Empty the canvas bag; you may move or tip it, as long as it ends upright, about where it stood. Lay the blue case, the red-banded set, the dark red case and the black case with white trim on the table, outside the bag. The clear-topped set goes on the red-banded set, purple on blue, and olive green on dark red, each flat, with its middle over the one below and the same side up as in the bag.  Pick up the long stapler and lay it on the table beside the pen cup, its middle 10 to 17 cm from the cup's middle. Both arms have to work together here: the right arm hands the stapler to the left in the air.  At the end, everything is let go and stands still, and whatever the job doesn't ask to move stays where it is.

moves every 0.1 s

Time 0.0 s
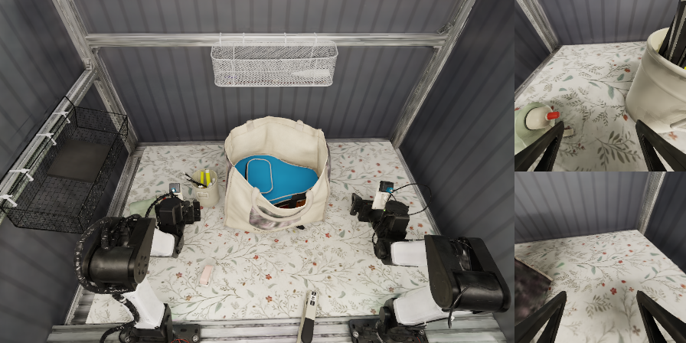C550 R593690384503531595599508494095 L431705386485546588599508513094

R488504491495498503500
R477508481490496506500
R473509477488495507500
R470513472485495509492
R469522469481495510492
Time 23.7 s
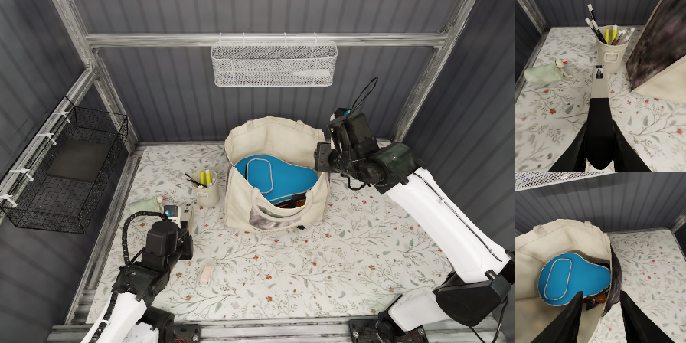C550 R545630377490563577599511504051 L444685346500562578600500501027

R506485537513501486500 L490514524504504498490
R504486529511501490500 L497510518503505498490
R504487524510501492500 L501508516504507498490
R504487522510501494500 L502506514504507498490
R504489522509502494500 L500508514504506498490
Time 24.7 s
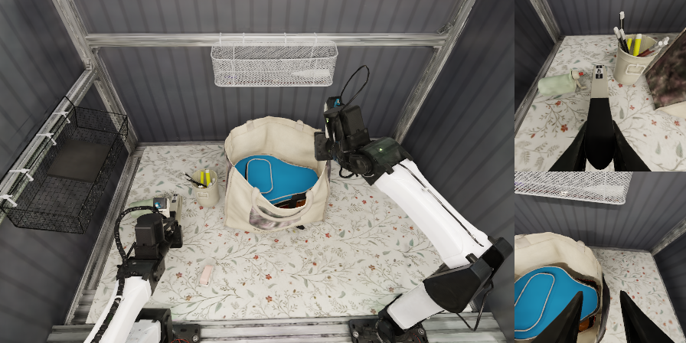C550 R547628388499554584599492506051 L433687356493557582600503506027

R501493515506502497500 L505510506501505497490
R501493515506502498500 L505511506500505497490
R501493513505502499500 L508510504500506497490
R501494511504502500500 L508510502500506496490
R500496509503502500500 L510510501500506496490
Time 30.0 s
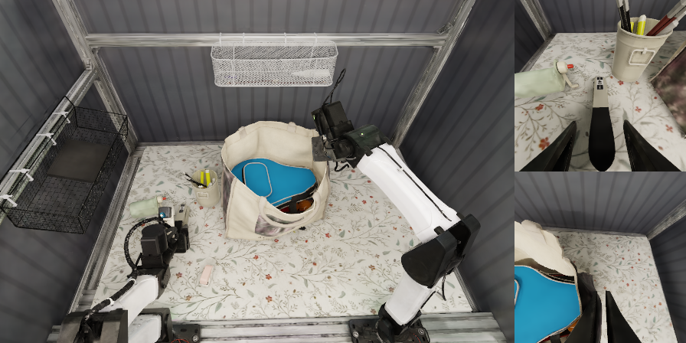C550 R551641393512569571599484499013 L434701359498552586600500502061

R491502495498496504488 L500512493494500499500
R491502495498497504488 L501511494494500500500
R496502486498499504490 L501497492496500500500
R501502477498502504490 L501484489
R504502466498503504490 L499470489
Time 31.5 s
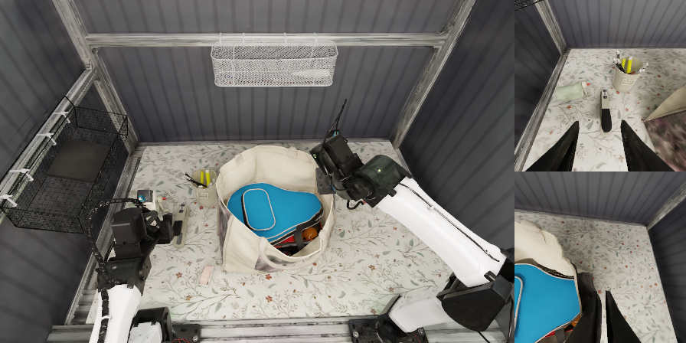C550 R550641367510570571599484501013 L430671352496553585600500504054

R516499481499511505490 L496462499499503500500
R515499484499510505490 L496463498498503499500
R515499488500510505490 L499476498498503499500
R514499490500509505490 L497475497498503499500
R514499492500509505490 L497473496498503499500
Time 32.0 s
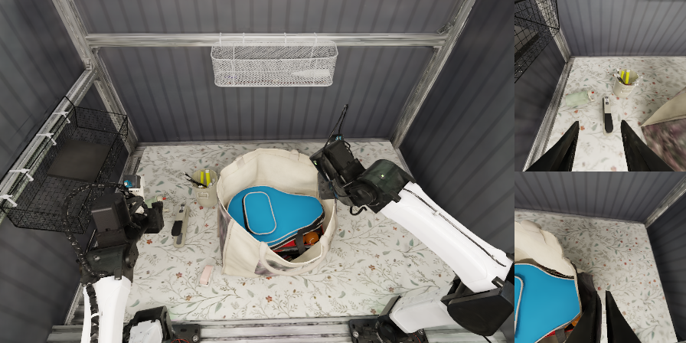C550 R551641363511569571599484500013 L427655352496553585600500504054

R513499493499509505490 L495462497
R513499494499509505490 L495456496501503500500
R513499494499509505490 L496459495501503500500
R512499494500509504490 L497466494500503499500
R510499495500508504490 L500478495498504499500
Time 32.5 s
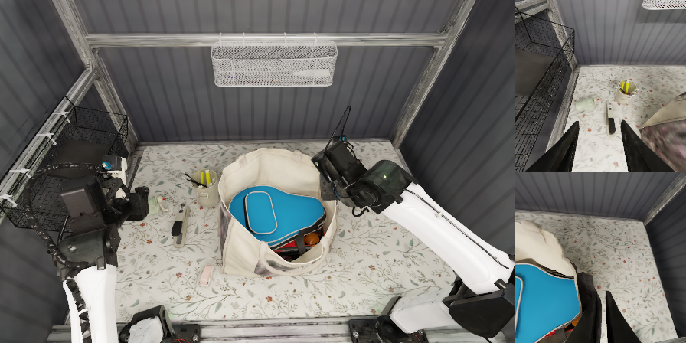C550 R552641362512570570599485497013 L423638352495550586600501505054

R506499497500506503490 L501483495498504499500
R504499500500504503490 L502486496498504499500
L501485496500503499500
R499499502 L501484497
R498499502 L501487497
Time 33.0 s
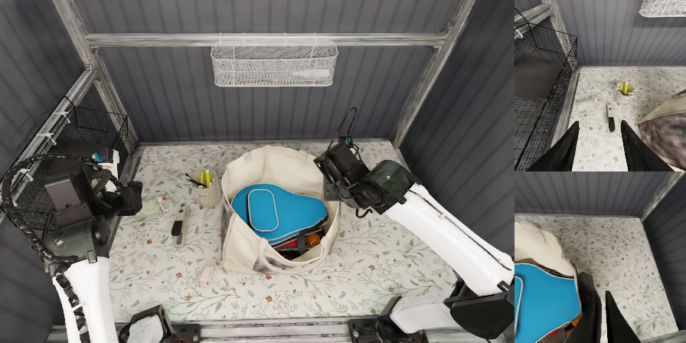C550 R554641361515570569599487492013 L422631350496551586600501504054

R497499502 L502490498
R497499502 L502490499
R497499502 L501492499
R497499502 L500491499
R497499502 L500490499
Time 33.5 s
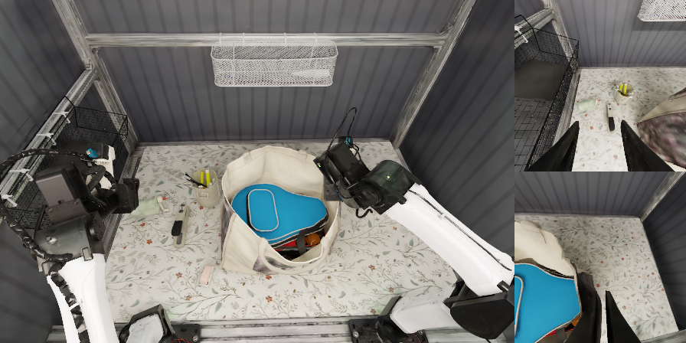C550 R554641361515570569599487492013 L421628350496551586600501504054

R497499502 L502492499
R497499502 L503495500
R497499502 L502498500
R497499502 L502499501
R497499502 L502498501
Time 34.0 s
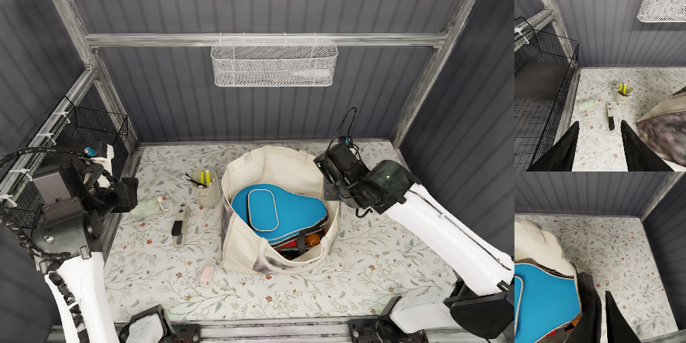C550 R554641361515571569599487492013 L421627349497552586600501503054

R498499501 L502498501
R498499501 L501498501
R498499501 L501498501
L500498500
L500498500
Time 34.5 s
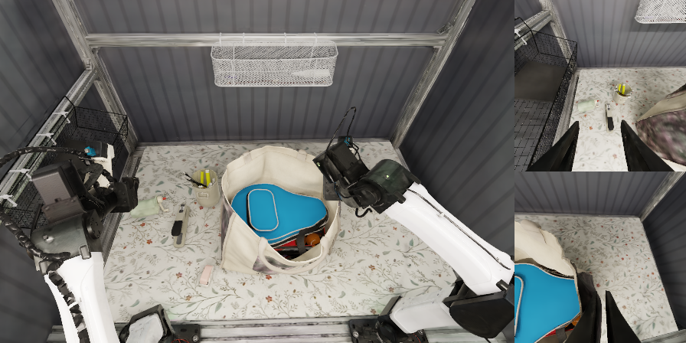C550 R554641361515571569599487492013 L422626349498551586600500502054

hold
hold
hold
hold
R499500500501499500533
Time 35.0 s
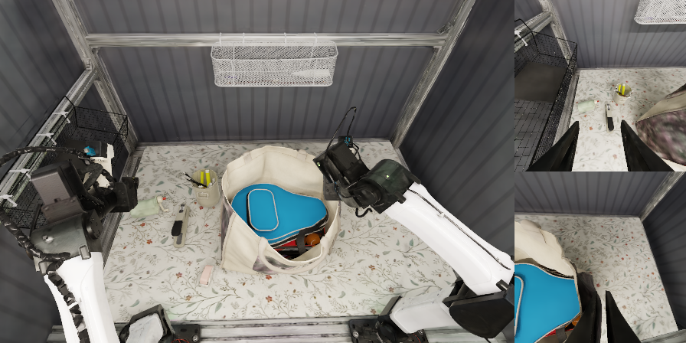C550 R554641361513572568599489492016 L422626349498551586600500502054

R498500500501499500533
R503499502502500497525
R514493507506501489500
R516491508508502487500
R516491508507502487500
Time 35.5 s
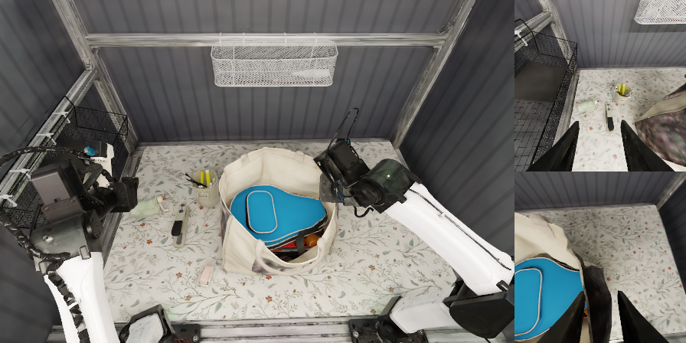C550 R550643359504577564600499495044 L422626349498551586600500502054

R516477508514502487500
R516462509520502488500
R515449509525503490500
R514441508527503491500
R514443508526504492500
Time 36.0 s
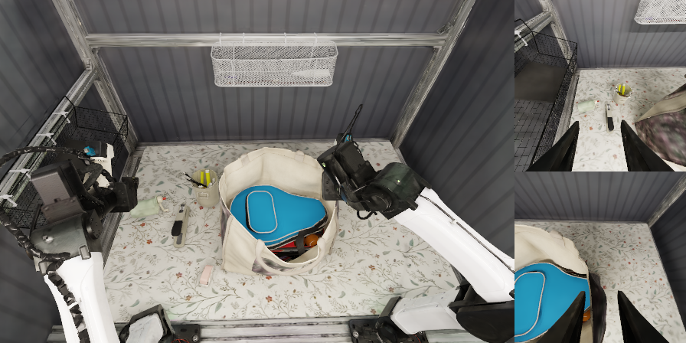C550 R550634360505566575600494499044 L422626349498551586600500502054

R513447508523504492500
R510458507518502489512
R506464506514500487512
R500471505510496483523
R496475505507493480517
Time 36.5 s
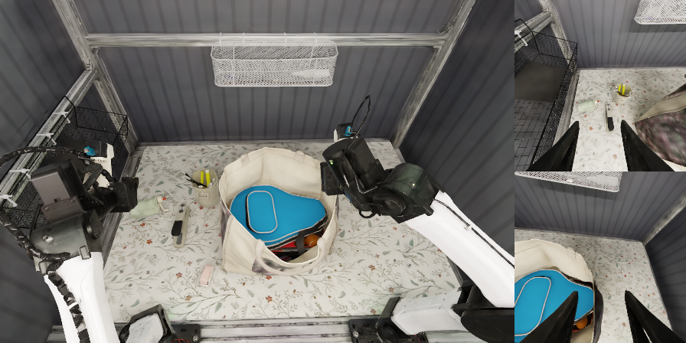C550 R549625360503556583599488505064 L422626349498551586600500502054

R493481505504491476526
R493485504503490474518
R493487502502489473514
R494487501502489472505
R493488500502488472500
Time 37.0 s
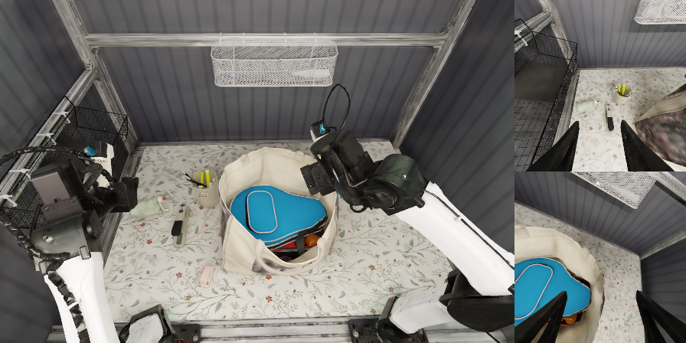C550 R540620360498557582590464527093 L422626349498551586600500502054

R492490500502487472500
R493491500502487473500
R492491500502487473500
R491492500502487473500
R490493499501486473500
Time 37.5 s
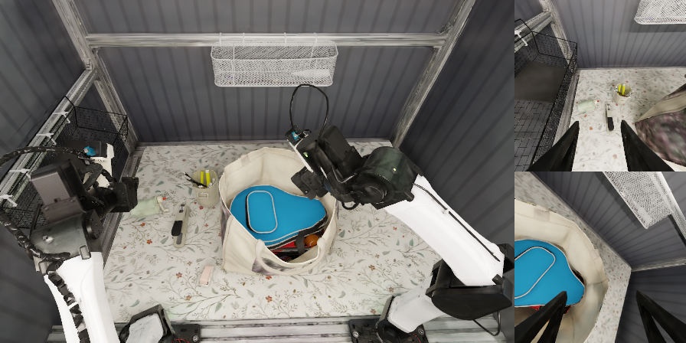C550 R533619359495559580569444546093 L422626349498551586600500502054

R491495499501486473500
R491495499502485474500
R492497499502485474500
R491497499502485474500
R491498500502485473500
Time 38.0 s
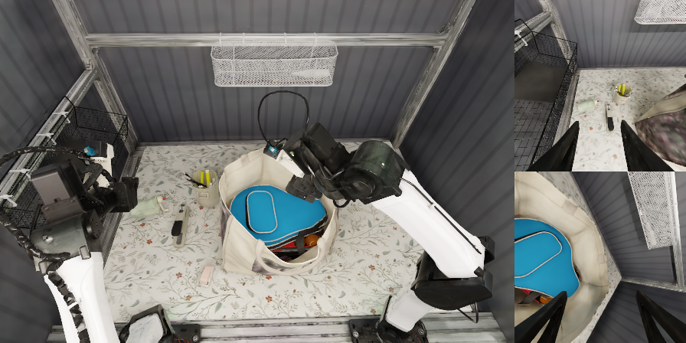C550 R527618357492563577541432560093 L422626349498551586600500502054

R491501500502485473500
R493504500501486473500
R493505500501486473500
R496509501500488475500
R500515502498491476500
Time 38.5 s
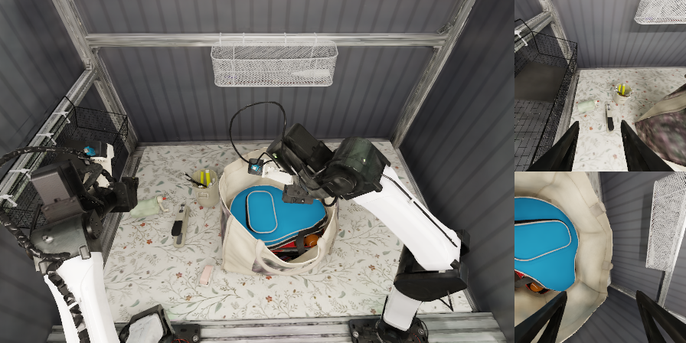C550 R521622356492568573510428568093 L422626349498551586600500502054

R508524504495497479500
R512531507492501483500
R519538509490506486500
R523543510488510488500
R521535509491510490500
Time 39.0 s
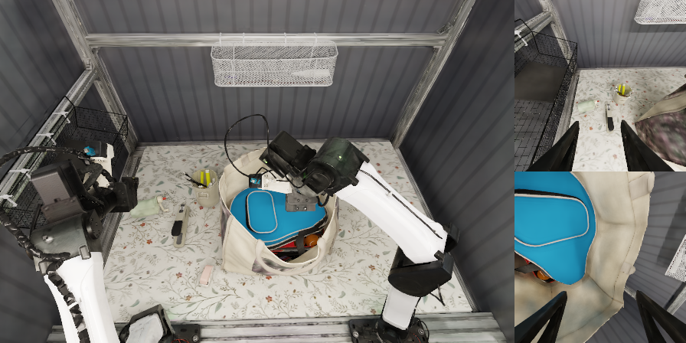C550 R524635356502579561500439579093 L422626349498551586600500502054

R520532507492511493500
R519531506492511493500
R519531506492511493500
R515519506496509495500
R514518506497508494500
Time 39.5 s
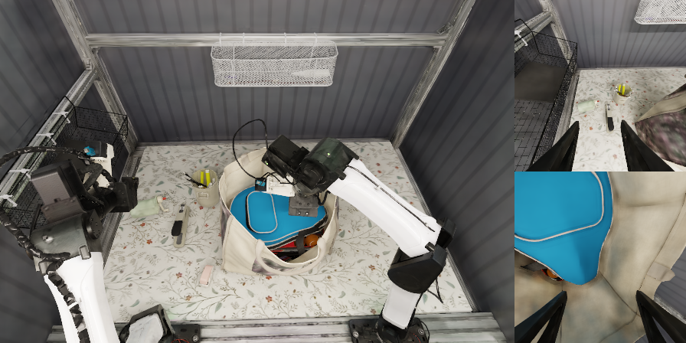C550 R528646357509587549506451587093 L422626349498551586600500502054

R514517506498507494500
R514517507498507493500
R513514507499507493500
R512510507500506494500
R511510507500505493500
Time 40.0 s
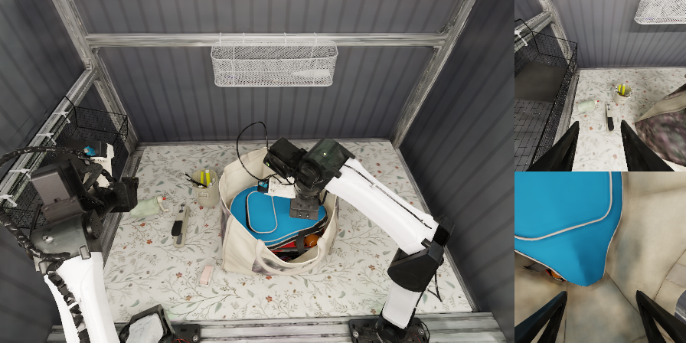C550 R531651356512590542510456589093 L422626349498551586600500502054

R512511507500505493500
R512511507500505493500
R512512507500505493500
R511509507501504493500
R510506508502504493500
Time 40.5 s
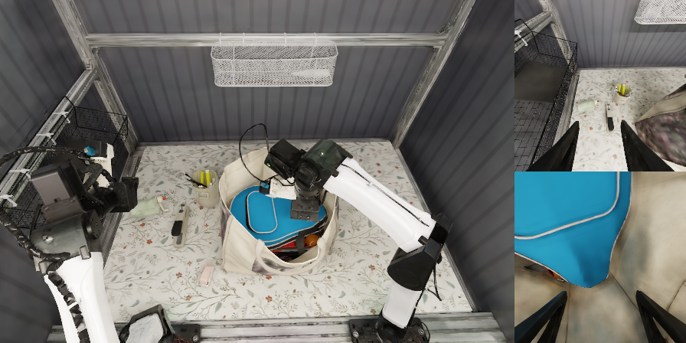C550 R532654356513591538512460591093 L422626349498551586600500502054

R509504507503503493500
R509503508503503493500
R509503508503503493500
R509503508503503493500
R509502507503502493500
R508499506504502494500
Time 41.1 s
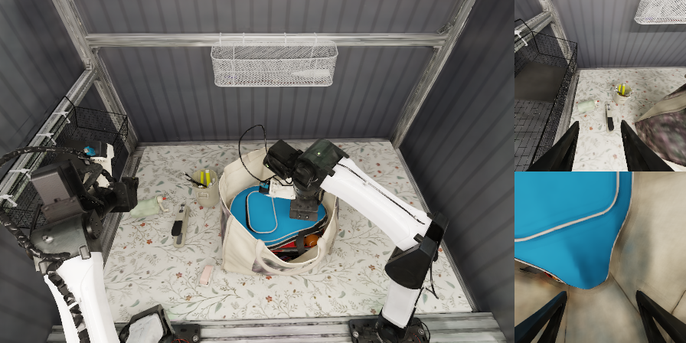C550 R532655357516591538513460591093 L422626349498551586600500502054

R507498504503501496500
R505498502502501497500
R503499501
hold
hold
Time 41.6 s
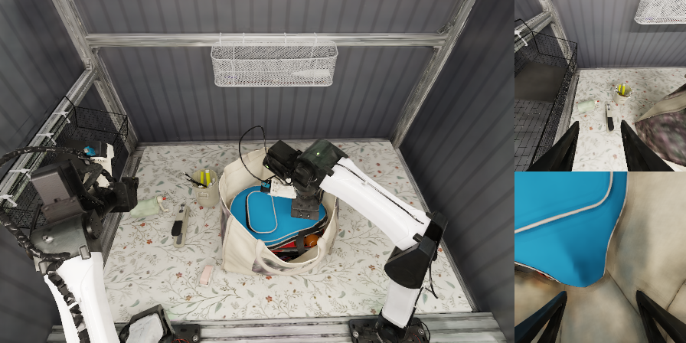C550 R534655359520589541513456589093 L422626349498551586600500502054

hold
hold
hold
R506508501497498496500
R512517502493496490500
R518526502490494485500
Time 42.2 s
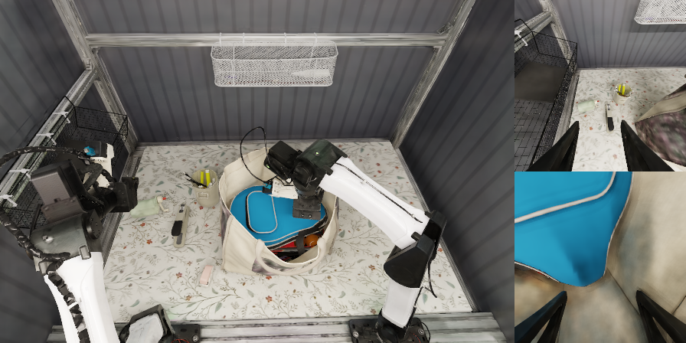C550 R536657359523589538511458590093 L422626349498551586600500502054

R520531502488492482500
R521529501488491482500
R520525501489491483500
R517519500491492486500
R514515500492493488500
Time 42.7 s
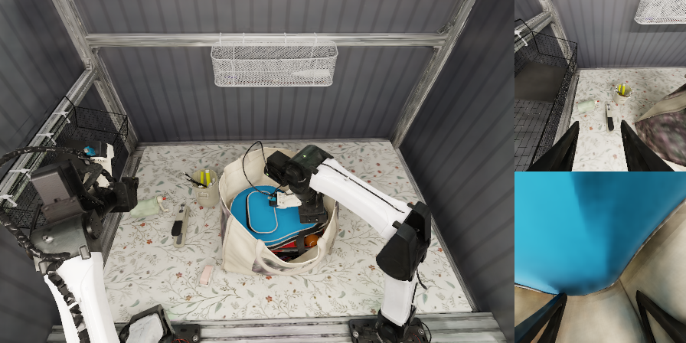C550 R542667360537588530499469595093 L422626349498551586600500502054

R510512499492494493500
R509512499492495495500
R509515498489496498500
R509517498487496501500
R509520499485497504500
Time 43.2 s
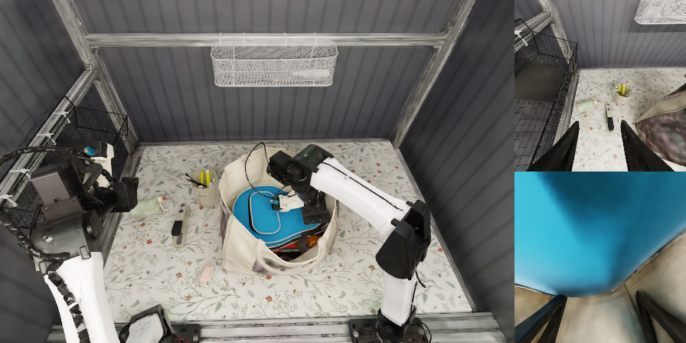C550 R544669360538589524493477597093 L422626349498551586600500502054

R508523499484497506500
R506522499485497506500
R504522499486497506500
R499519498489497506500
R496518498491498505500
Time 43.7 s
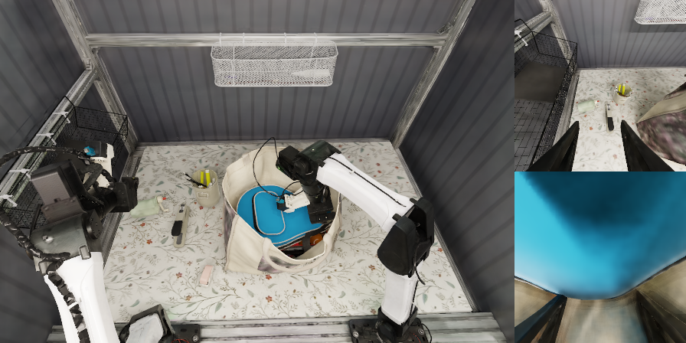C550 R547672360534593516492486599093 L422626349498551586600500502054

R492517498492498505500
R489517497492499505500
R489517498492499505500
R486518497492499505500
R483518497492499506500
R484517498493499506500
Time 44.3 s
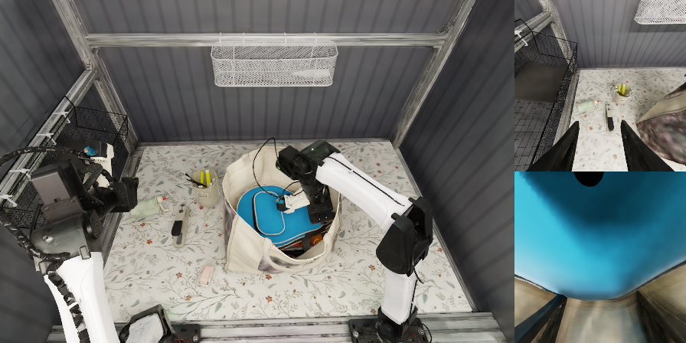C550 R547672360534593514491488599093 L422626349498551586600500502054

R483517498493499506500
R482517498494499507500
R482517498494499507500
R483516498494499507500
R483516498494499506500
R483516498494499507500
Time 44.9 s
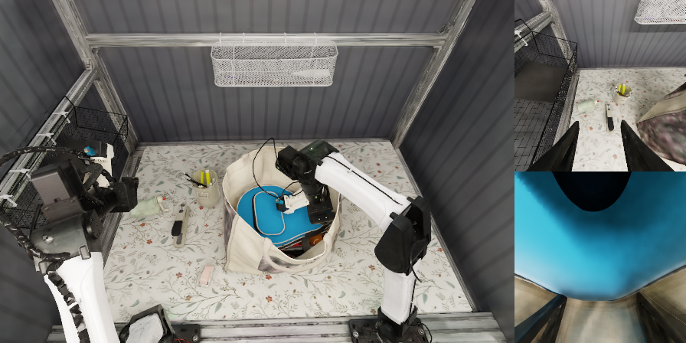C550 R547672360535593512491490599093 L422626349498551586600500502054

R483516499495499507500
R483516499495499507500
R484515499495499507500
R484515499496499507500
R484515499496499507500
R484515499496499506500
R484515499496499506500
R484515499496500506500
R485515500496500506500
R485514500496500506500
R485514500496500506500
R485514500496500506500
R485514500496500506500
R485513500497500507500
R485513500497500507500
R485513500497500507500
R485513500497500506500
R485513500497500506500
R485513500497500507500
R486513501497500506500
R486513500497500506500
